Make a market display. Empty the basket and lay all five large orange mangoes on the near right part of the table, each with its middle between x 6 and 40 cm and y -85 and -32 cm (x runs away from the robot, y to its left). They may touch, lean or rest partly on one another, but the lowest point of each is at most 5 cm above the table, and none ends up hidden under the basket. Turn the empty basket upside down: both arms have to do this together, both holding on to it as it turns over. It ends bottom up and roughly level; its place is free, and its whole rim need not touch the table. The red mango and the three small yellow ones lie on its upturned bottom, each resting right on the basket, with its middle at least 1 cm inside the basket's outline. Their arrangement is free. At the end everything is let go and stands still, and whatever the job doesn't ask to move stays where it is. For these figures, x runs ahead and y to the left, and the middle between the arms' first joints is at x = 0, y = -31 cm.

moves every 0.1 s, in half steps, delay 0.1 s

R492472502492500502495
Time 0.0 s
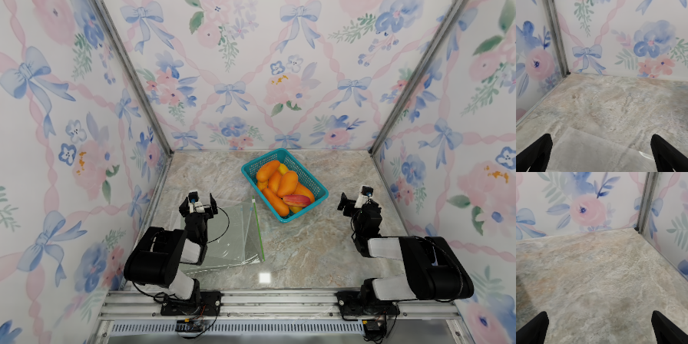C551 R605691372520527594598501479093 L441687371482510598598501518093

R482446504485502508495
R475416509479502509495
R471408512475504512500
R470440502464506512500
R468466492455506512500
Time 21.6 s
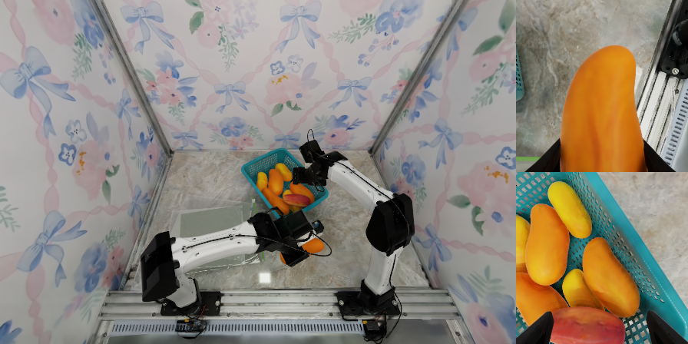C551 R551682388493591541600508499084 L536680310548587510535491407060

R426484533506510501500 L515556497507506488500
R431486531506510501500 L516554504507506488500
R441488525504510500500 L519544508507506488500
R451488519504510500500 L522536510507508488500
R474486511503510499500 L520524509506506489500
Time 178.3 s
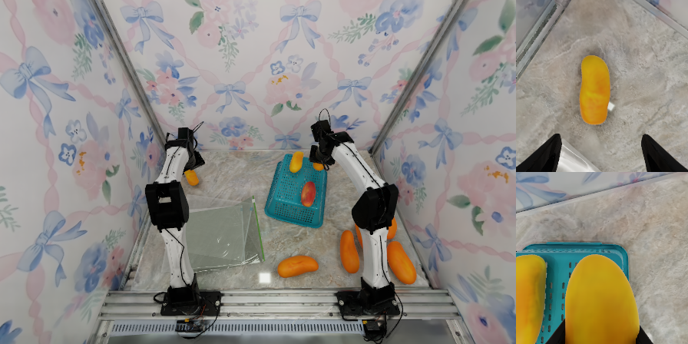C551 R572675411515586549596498473043 L424691412482590539583493555076

L496514498
hold
hold
hold
hold
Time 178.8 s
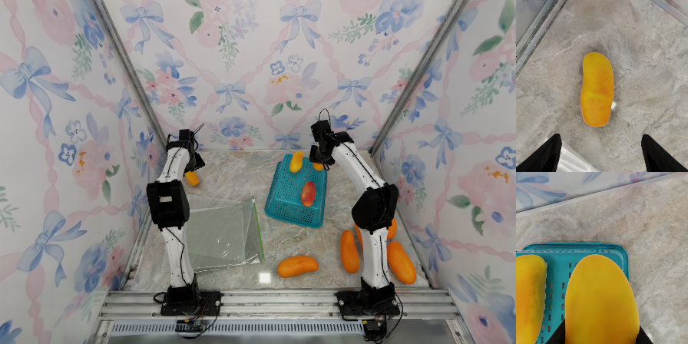C551 R572675411515586549596498473043 L423693412481591537583495556076

hold
R480504507 L493522508501502503500
R460506515 L485542515503502504500
R459530512 L479562523503502506500
R469562499495500497500 L473572529504502509500
R480576487491500495500 L472572535507504508500
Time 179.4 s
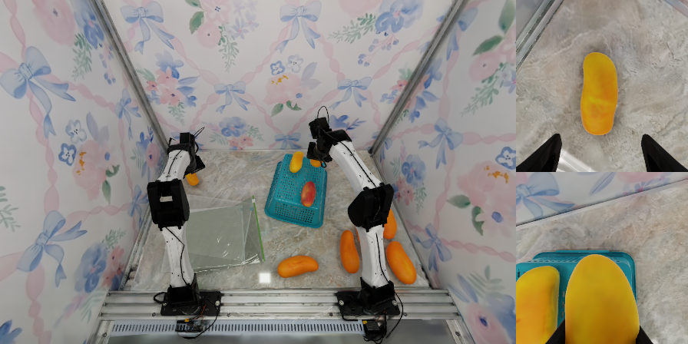C551 R569675415514585552596500473043 L422699413479590537582496557076

R491568491496502495500 L473568538507504508500
R494536499 L476558540508504507500
R492518502507502499500 L478552540507504504500
R492498502507502499500 L484542534505504503500
R493490501507502499500 L488528530505504503500
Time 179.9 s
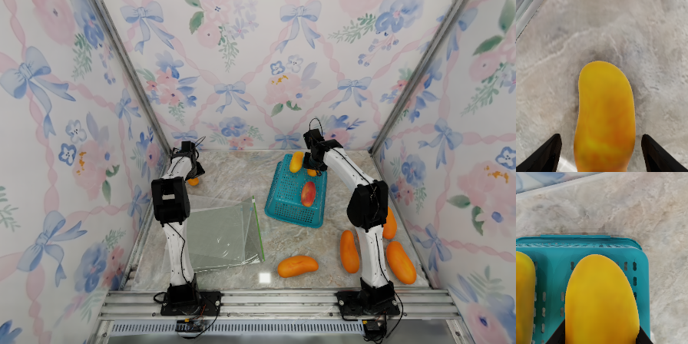C551 R568689414515587546596497473043 L417714417477590538582498557076

R494486499505502498500 L492508527506504501500
R494488494 L494490528508504502500
R495490493 L494490524508504502500
R495488493 L497494519506504501500
R495488493504500497525 L497494514504504502495
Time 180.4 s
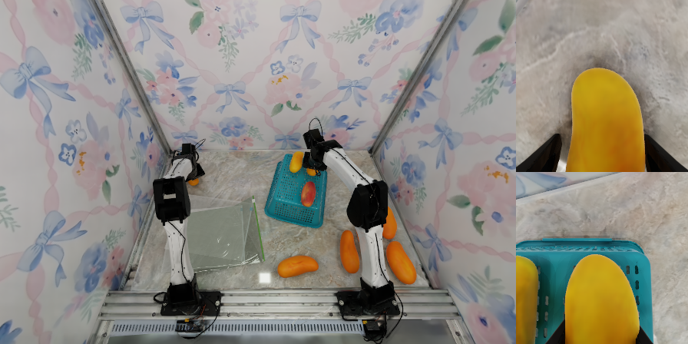C551 R567689414515587548596498473043 L416717419476589538583498556076

R498488492503500499525 L498494512502504501495
R498488495503500499515 L499494511502504501491
R501486498 L499494511502504501491
R502484501 L499494506502502501491
R503484499 L500494504502502501491
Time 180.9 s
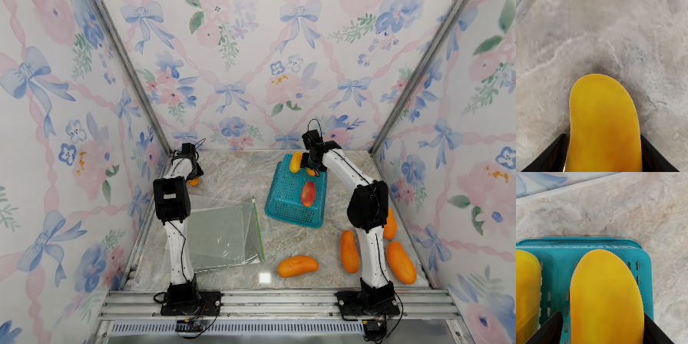C551 R567688414516586548596497473067 L416717420476589540583498555062

R498456495 L501496503500500500491
R497428489 L501496503501500498491
R497416489 L500498500501500498491
R496412486504502502500 L502492496498500499491
R501424478500504500500 L503484495498500499491
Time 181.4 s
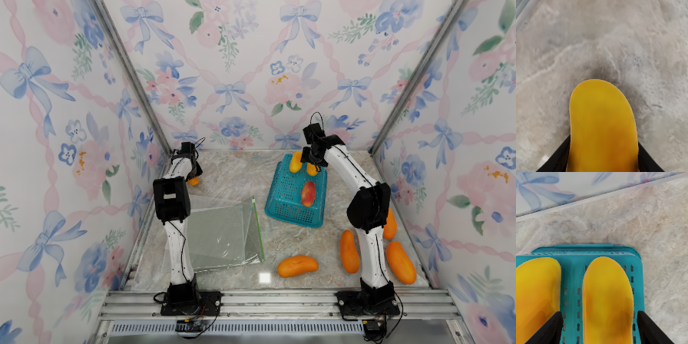C551 R566677414515584552596500473067 L416716421476588540583497555047

R505452478 L505484496498500499491
R511458476498506499500 L505446496500500500491
R520468472496508498500 L505408496501500498491
R534472457492510498500 L506384497503504499495
R547462446492510498500 L507372495503506499495
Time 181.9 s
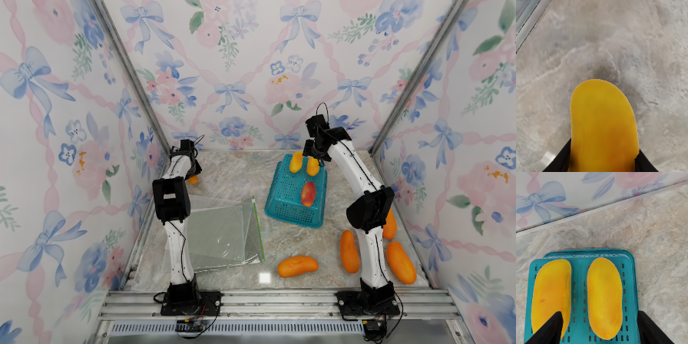C551 R566667411516583554595501470067 L416711421476589539583498555042

R545462454495508497500 L508400486500506500495
R554474447490510497500 L509398484498510499506
R564492448487512495500 L508396481498514499500
R574508438484514496500 L521388482501516498500
R578506435488514498500 L536400476499518497500
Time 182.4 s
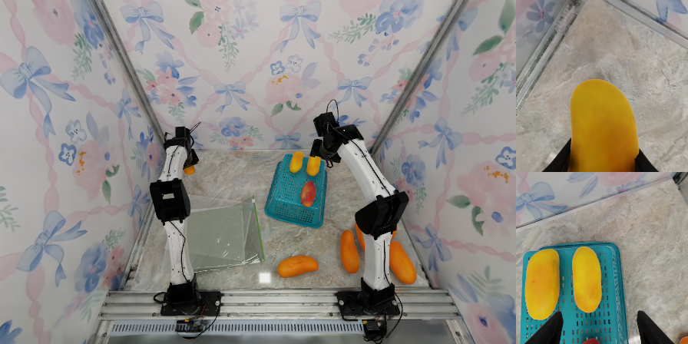C551 R573660402519584551594500466067 L416693422478588542586498551042

R576498434494512499500 L560426464495518497500
R572488443502512501500 L578434460495520497500
R566490449504512502500 L594438460498520499500
R564494453504510502500 L605436461503520499500
R563500455502510501500 L603442460504520497500
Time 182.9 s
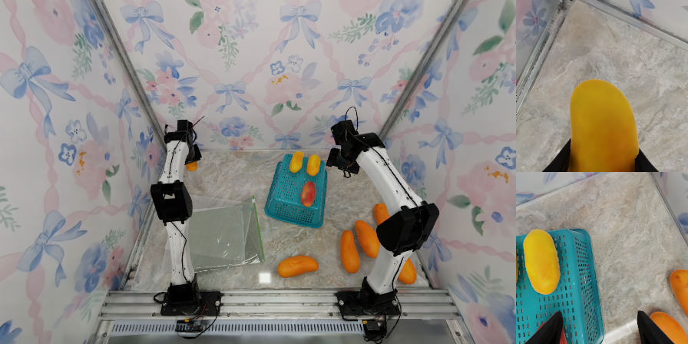C551 R588659387524586546590497457067 L427684417483590541591499541042

R564504453500510500500 L597448464505518498500
R543502471 L592456468507516499500
R524502490 L591460470508514498500
R507504504 L592460472510514499500
R504510505 L591458474510514499500
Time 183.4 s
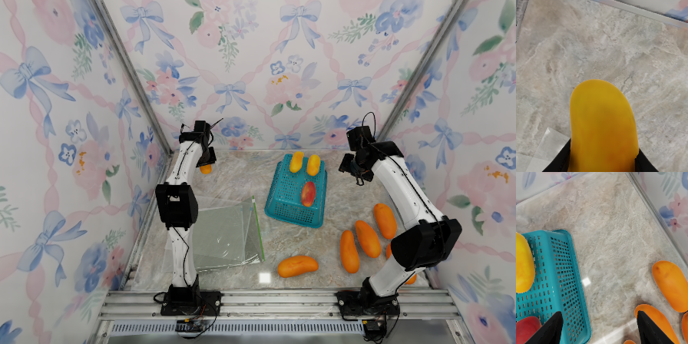C551 R595658380527585546588499452067 L446682411488591541596499529042

R503512504 L589458473511512497500
R504512502 L588460472511512497500
R504512502 L587464470510512499500
R504512502 L589464471510512499500
R501510503 L586464471510510499500
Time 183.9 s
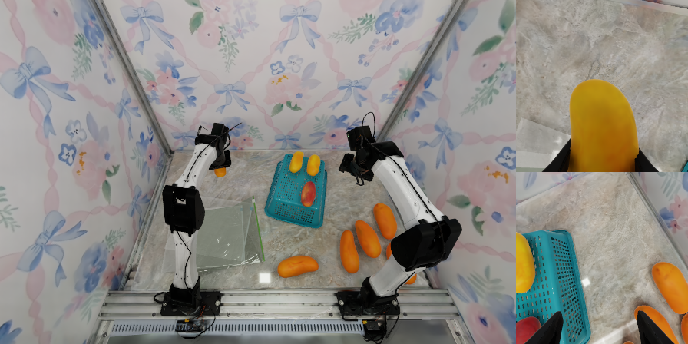C551 R596658380527585546588498453067 L462681407493591542598499518042

R499510502 L587466470510510499500
R499508502 L585466469510510499500
R499508502 L582466467508510498500
R499506502 L583464468508510498500
R499506502 L582464467508510498500
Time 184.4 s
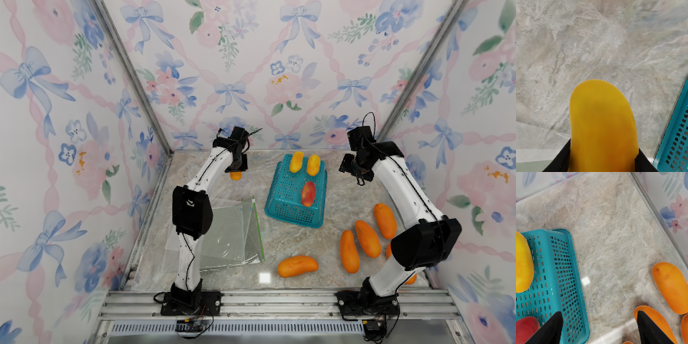C551 R596659380526585545588498453067 L480680402498590543600499508042

L582464467508510498500
L583464468508510498500
L583464468508510498500
L582470469506510497500
L581482469504510497500
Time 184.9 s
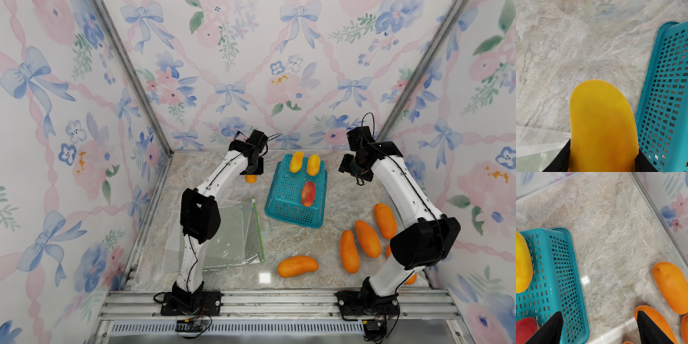C551 R596659381526586545588497453067 L497677397504589545600497497042

L581492469500510500500
L582502469499510502500
L583506468498512504500
L574506467498510504500
L564502471499508502500
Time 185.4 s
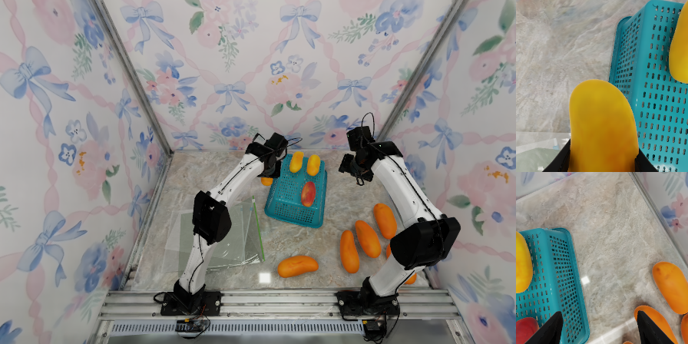C551 R596659381526586545588497453067 L515676392510588546599496486042

L550500475499506502500
L528498481
L522500485500500500500
L522502485502500501500
L524502486
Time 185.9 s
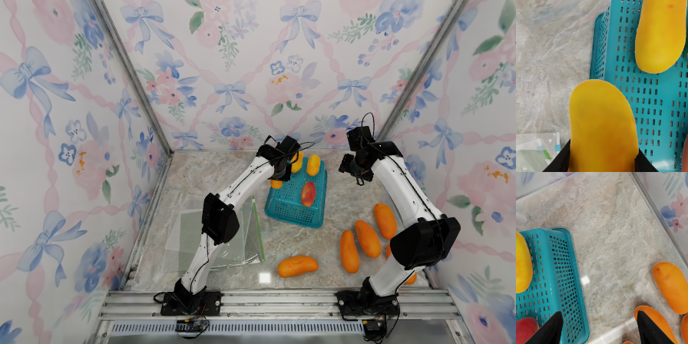C551 R596659381526586545588497453067 L524676389512588545598496481041

L526502485503502499500
L526502489
L524500493504502497500
L523500494
L526500494506502497500
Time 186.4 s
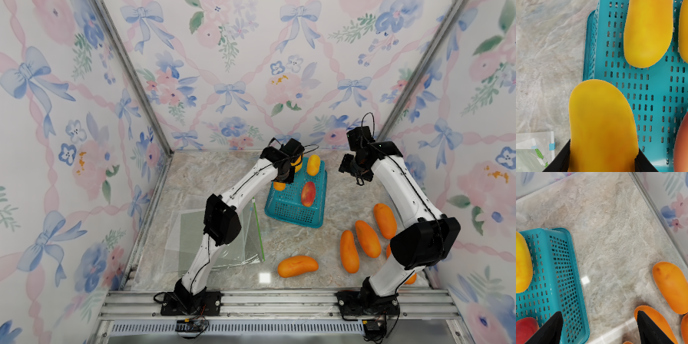C551 R596659381526586545588497453067 L527677387513588545598496479041

L523500494
L518500496
L509498496
L505498496
L505498496
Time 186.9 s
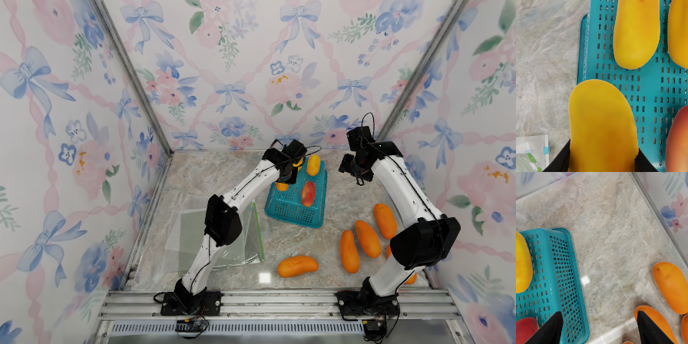C551 R596659381526586545588497453067 L530677387515587547597496477041

L503496495
L504490497
L501490498
L498488499
L498488499
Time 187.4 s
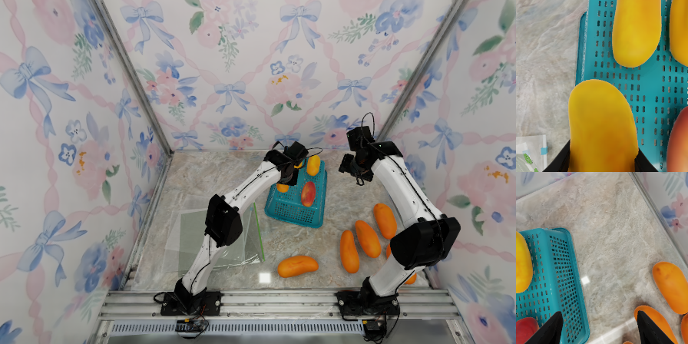C551 R596659381526586545588497453067 L530679386514587547597496478041

L498488499
L498486499
L499488497
L498488499
L498492499
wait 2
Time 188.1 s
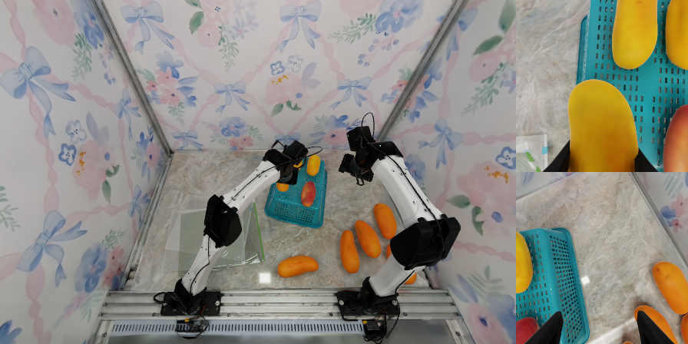C551 R596659381526586545588497453067 L530677386515587548597496478041

L500504500
L500504500
L521498491500504500500
L544490481501508498500
L547512480497510501500
L543550484491512509500
L518594492485508515500
L506612497485508515500
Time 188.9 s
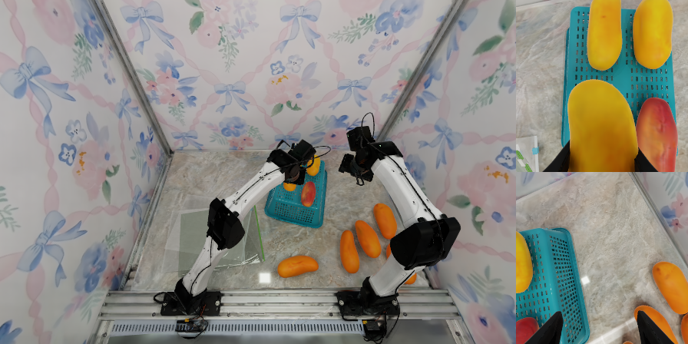C551 R596659381526586545588498453067 L538674383519585549596494473041

L498596499487506511500
L504568505494504503500
L509526512
L509516512
L505510507
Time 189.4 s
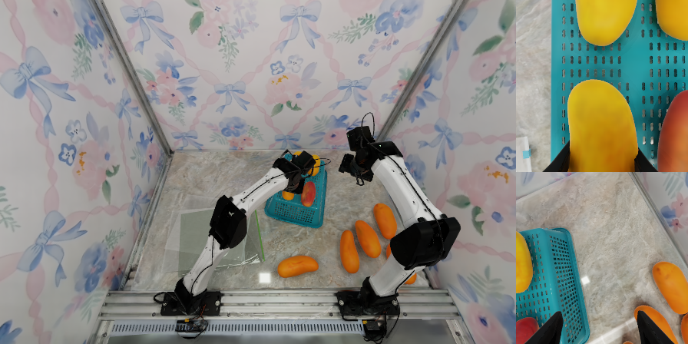C551 R596659381526586545588498453067 L537687382514589544596498472041

L505506507
L503506504
L501506503
L501506503498502499529
L499504502500502500529
